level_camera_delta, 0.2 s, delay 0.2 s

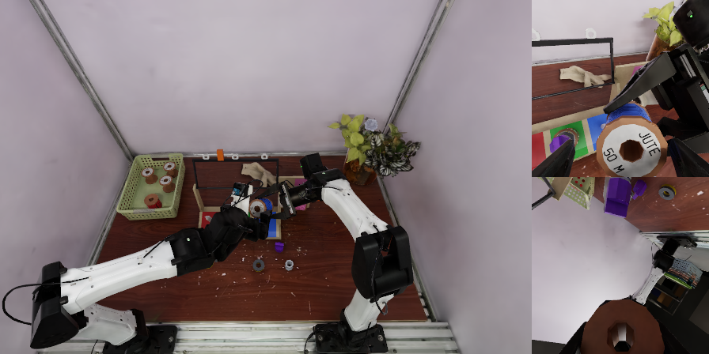R -16 642 411, -94 30 -16, 30 49 -82, 53. L -38 621 386, 41 43 80, 91 -17 -37, 85. Camera 900, -1 77 63, 100 1 0

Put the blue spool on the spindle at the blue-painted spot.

R500500500500500500460 L510499505501503498501
